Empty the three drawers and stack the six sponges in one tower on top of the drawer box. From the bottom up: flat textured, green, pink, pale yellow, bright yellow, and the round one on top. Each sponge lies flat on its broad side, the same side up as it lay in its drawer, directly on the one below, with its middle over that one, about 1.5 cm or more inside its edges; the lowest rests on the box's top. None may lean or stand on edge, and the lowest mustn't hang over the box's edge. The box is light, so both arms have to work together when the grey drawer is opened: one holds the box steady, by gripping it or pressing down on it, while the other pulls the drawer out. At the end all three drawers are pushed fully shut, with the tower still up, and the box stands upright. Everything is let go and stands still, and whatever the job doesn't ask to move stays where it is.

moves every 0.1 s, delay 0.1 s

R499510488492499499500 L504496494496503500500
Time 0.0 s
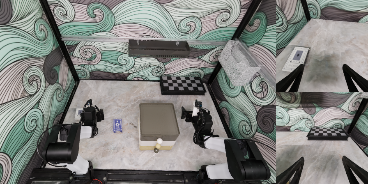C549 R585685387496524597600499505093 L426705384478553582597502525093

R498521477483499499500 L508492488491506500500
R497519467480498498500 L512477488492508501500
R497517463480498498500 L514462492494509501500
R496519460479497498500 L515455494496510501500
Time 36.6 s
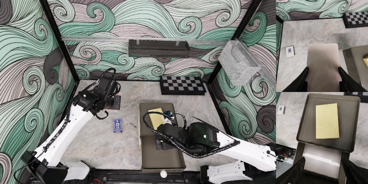C549 R532657322481586548596507526088 L469648363512579560599494488058

R502493464505499514493
R501493465505500515493
R502494465505500515500
R502498466503502513492
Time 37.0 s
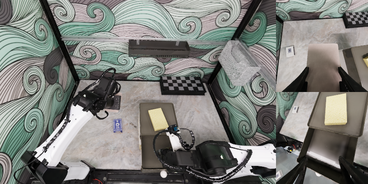C549 R532657307466580549592518534076 L469648363512579560599494488058

R503501467502503511492
R504505467502503509500
R505505479502504505500
R506512481501506500500
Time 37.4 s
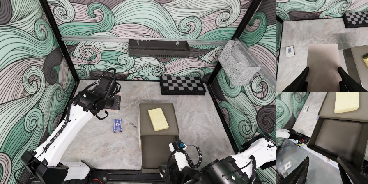C549 R530657290451574546586531541068 L469648363512579560599494488058

R508517481501507496500
R508518480501505494500
R509523486502507489500
R511526494503510485500
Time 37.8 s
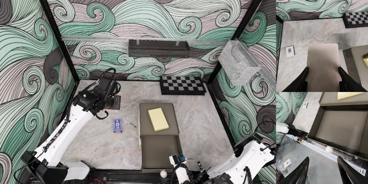C549 R530662282454575547587530538068 L469648363512579560599494488058

R511530498505512480500
R510531500506513478500
R507525504506511479500
R504520508505509482500
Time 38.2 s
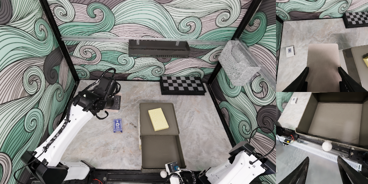C549 R531673279471578556594513530068 L469648363512579560599494488058

R502509518505505488500
R501501526505502492500
R499495533509499497500
R498492538514498500500
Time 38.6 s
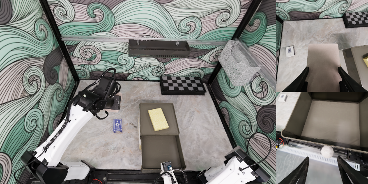C549 R529677284482578560597504523068 L469648363512579560599494488058

R496489544520497503500
R492487548523496504500
R493487542521496503500
R492485543522496503500
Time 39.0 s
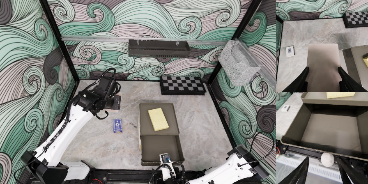C549 R528678294480570569597504524068 L469648363512579560599494488058

R491485545523497504500
R494487539520498503500
R495486539520498502500
R495486540520499502500
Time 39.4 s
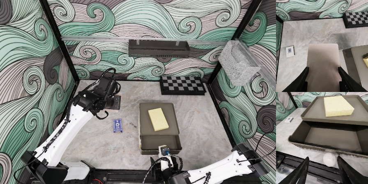C549 R526677308477555580597504525068 L469648363512579560599494488058

R498489542518500500500
R500491539515500499500
R499493530510499498500
R500494524506498497500
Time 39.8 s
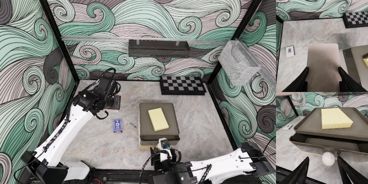C549 R527677318477544587597503525068 L469648363512579560599494488058

R503494521504500497500
R507496520502502497500
R506497513501502497500
R504499507
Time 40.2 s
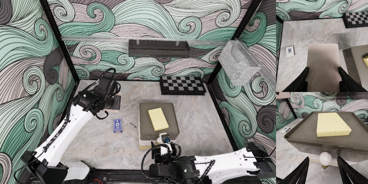C549 R528676326478540589597501523068 L469648363512579560599494488058

R502499504
R502500503
R510500495500503499500
R517501487501505500500
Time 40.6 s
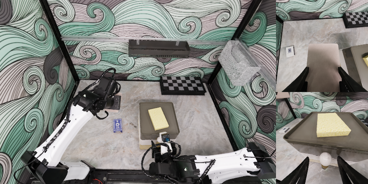C549 R528676327479540589597500523068 L469648363512579560599494488058

R512503479500504500500
R502503475501501501500
R498509481501501502490
R497514487501501503490
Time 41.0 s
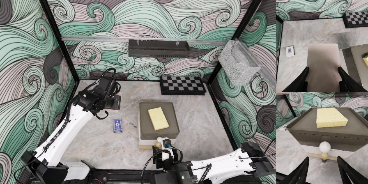C549 R530679320479542588597501523065 L469648363512579560599494488058

R499510494501502502495
R502512497502501500485
R503514498503500498486
R504516498503500497492
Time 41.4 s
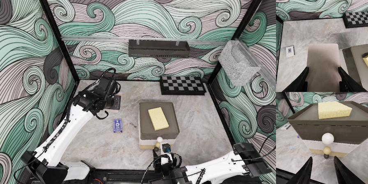C549 R528682317479542588598504522051 L469648363512579560599494488058

R502514499503500497500
R502510499503500498500
R502508499503500498500
R502508499503500498500
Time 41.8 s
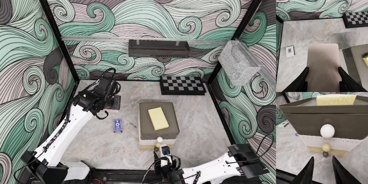C549 R529688317479542588598502522044 L469648363512579560599494488058

R502508499503500497500
R503508499503499497500
R502505500503499497500
R502502500503499498500
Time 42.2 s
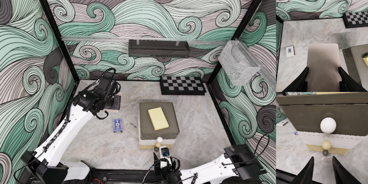C549 R529690316480542589598502522044 L469648363512579560599494488058

R501500501503500498500
R502500501503500497500
R503500501503500497500
R503499501503500497500
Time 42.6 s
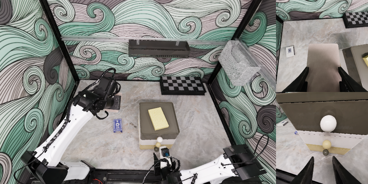C549 R529691316479542588598502522044 L469648363512579560599494488058

R503499501502500497500
R503499501502500497500
R502499500
hold
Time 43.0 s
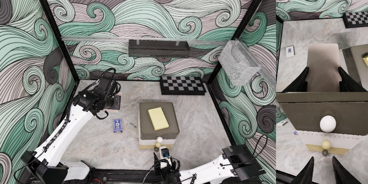C549 R530691316480541589598501522044 L469648363512579560599494488058

hold
hold
R498499500
R498499500
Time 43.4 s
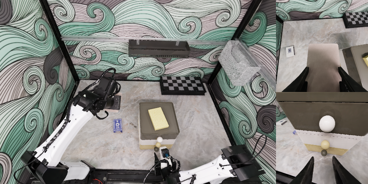C549 R530691316481540590598498522044 L469648363512579560599494488058

R498499500
R498499500
R498499500
R498499500
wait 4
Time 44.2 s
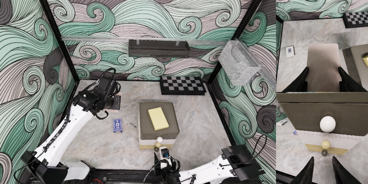C549 R530691316480540590598499522044 L469648363512579560599494488058

R489500507500496501500
R479501514500493502500
R484502523500494502500
R491503527500496501500
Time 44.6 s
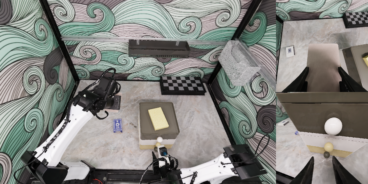C549 R527691319478540589597500524044 L469648363512579560599494488058

R500506524499498500500
R507509521498501499500
R506508513
R501507505497499500500
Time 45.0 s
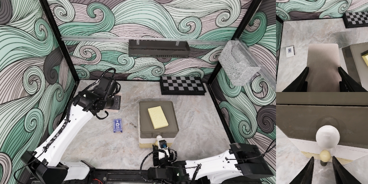C549 R529692327480538590597498523044 L469648363512579560599494488058

R498505499497498501500
R500506499497498501500
R501506499497498501500
R501506499497499501500
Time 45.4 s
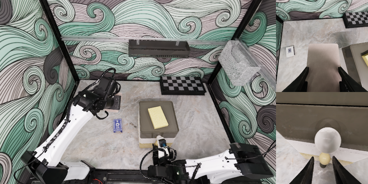C549 R529692328480538590597497522044 L469648363512579560599494488058

R501505499497499501479
R500503499498500501479
R500502500499500501489
R500502499499500501495
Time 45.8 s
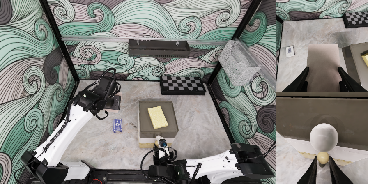C549 R529693328480540590597497523028 L469648364512579560599494488058

R499502499499499501495
R499502499499499501495
R499502499499500501505
R499502499
R510504489498503500500
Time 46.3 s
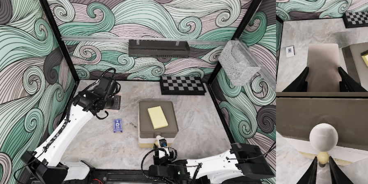C549 R529693328479539590597497524028 L469648364512579560599494488058

R520506479497505498500
R521507472493506496500
R521509471489506493500
R521509469485507492500
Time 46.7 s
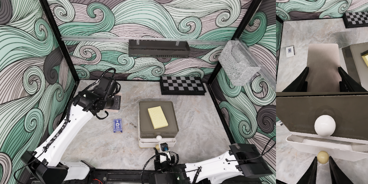C549 R530693321479542588597500524028 L469648364512579560599494488058

R522508465482507491500
R519507460480506490500
R516507457480505490500
R515507468484505491500
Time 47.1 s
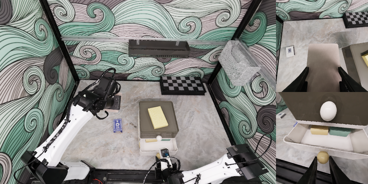C549 R530693310480556581597501523028 L469648364512579560599494488058

R513506470486504492500
R511506471486503492500
R509506469486502492500
R509506477489503493500
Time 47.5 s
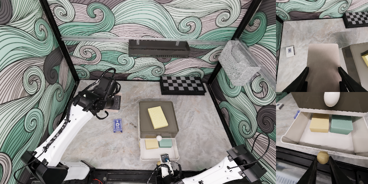C549 R531693300482566573597501524028 L469648364512579560599494488058

R508505480491502494500
R506505481492502494500
R506505481492502495500
R505504483493502495500
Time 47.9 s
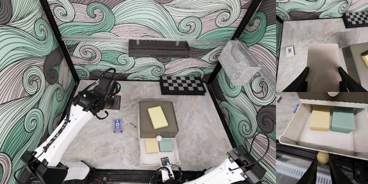C549 R531693295482571568597501524028 L469648364512579560599494488058

R504504485494502495500
R504504485494501495500
R503504486494501496500
R503504486495501496500
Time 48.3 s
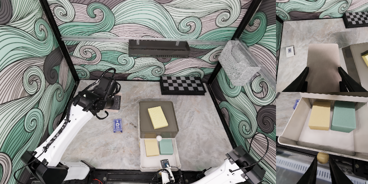C549 R531693291483575564597501524028 L469648364512579560599494488058

R503504488496501496500
R503504490497501496500
R503504493497501497500
R503504494498501497500
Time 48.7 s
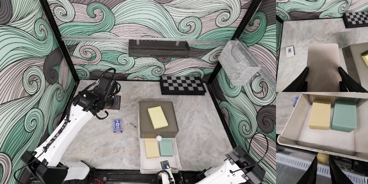C549 R531693289483576563597501524028 L469648364512579560599494488058

R503504495498501497500
R503504495498501497500
R503504495498501497500
R503504496498501497500
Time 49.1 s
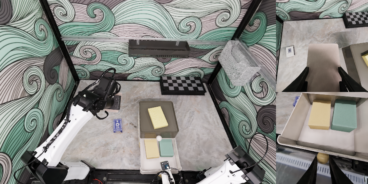C549 R531693289484576563597501524028 L469648364512579560599494488058

R503503498498500497500
R503503499498500497500
R503504499499500497500
R503504499499500497522
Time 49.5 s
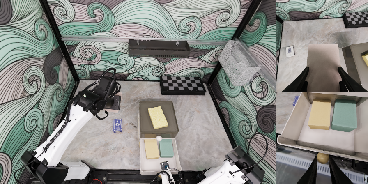C549 R531693288484577562597501523028 L469648364512579560599494488058

R503503499499500497522
R502500502501499498514
R500495506504498500500
R499494506505498501500
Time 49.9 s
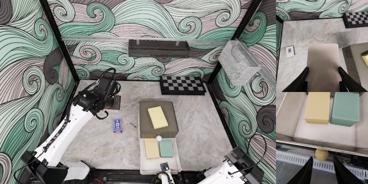C549 R532696286488581558598499521049 L469648364512579560599494488058

R499494507505498501500
R502485502506498500500
R506477498506499499500
R503467495504496502500
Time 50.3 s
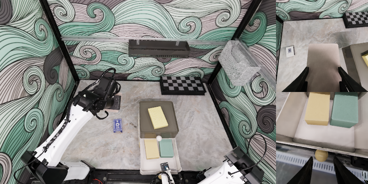C549 R532695286488580559597499522049 L469648364512579560599494488058

R498462496501493507500
R499461504499493510500
R500459509498494511500
R502468515498499508500
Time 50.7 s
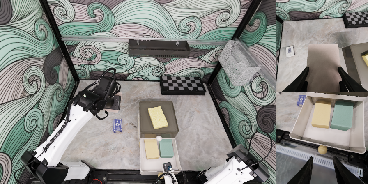C549 R532685284479579558596505528049 L469648364512579560599494488058

R503478520499504505500
R506493531501511499507
R507501537502515497507
R509506538502516495507
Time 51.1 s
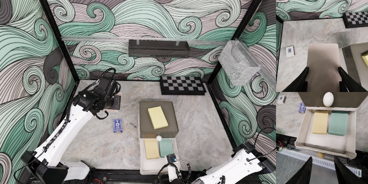C549 R533680291479579557597511521054 L469648364512579560599494488058

R510509533502514494500
R509510527502511494500
R505508517501506495500
R504507514501505495500
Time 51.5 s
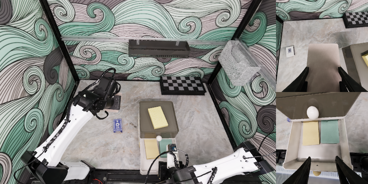C549 R536682302492579561600506505059 L469648364512579560599494488058

R502507512501505496500
R503507512500506496500
R502507511500505497500
R502506510500504498500
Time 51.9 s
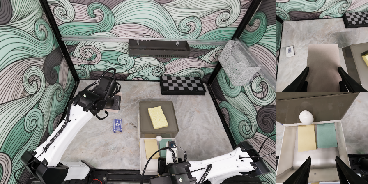C549 R538683306499579562600502498059 L469648364512579560599494488058

R502506509500504498500
R502506508500504498500
R501506508500504498500
R500505506500503498500
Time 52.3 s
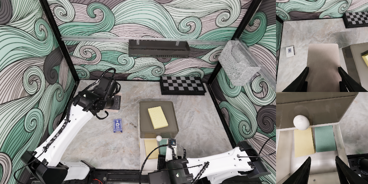C549 R539684309504579562600500493059 L469648364512579560599494488058

R500505504
R499504501
R499503501
R499503501
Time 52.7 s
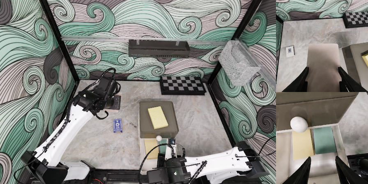C549 R539684310506578562600499492059 L469648364512579560599494488058

R499503501
R499503500
R500502500
hold
hold
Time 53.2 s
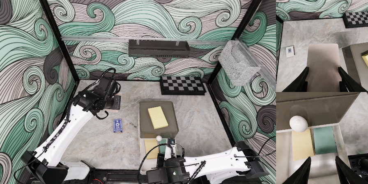C549 R539685310506578562600499491059 L469648364512579560599494488058

hold
R499503511500497501514
R497507522500495501514
R500508525500497502507
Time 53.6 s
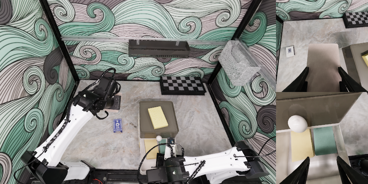C549 R539687311507579562600497492069 L469648364512579560599494488058

R499505521501498504500
R497504511501499505500
R497505506502500505500
R496506503502500505500
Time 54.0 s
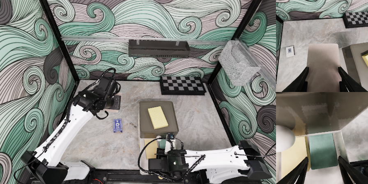C549 R541691317508579560600497491072 L469648364512579560599494488058

R496507502502500504500
R497507502502500503500
R500508502502500501500
R501505502
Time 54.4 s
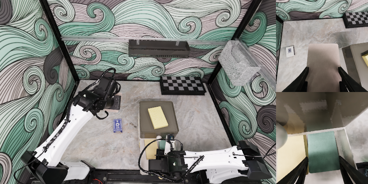C549 R541693317507579561600499491072 L469648364512579560599494488058

R501503502
hold
hold
R501499501501500500480
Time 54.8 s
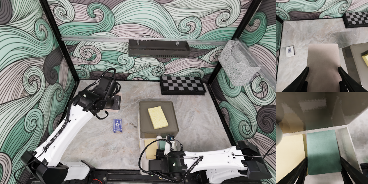C549 R541695317506579561600499491072 L469648364512579560599494488058

R501499501501500500480
R501499501501500500489
R500498501501500500494
R500498501501500500494
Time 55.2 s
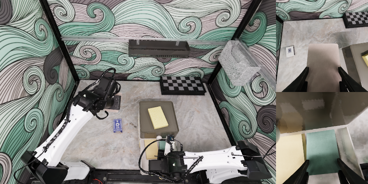C549 R541695318506579561600499491058 L469648364512579560599494488058

R500498501501500500494
R500499500501500500504
hold
R504491498499501498500
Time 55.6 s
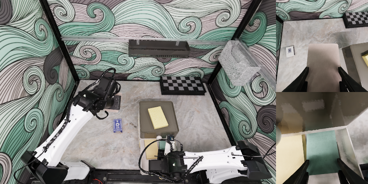C549 R541695318506578562600499491058 L469648364512579560599494488058

R509484496498503497500
R509481486496504498500
R507483476494505500500
R508485466492504500500
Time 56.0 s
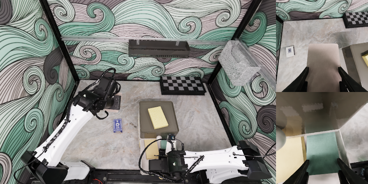C549 R543691317510578562599496490058 L469648364512579560599494488058

R509487460490504499500
R505481464492503500500
R502477470495501500500
R499469478498497506500
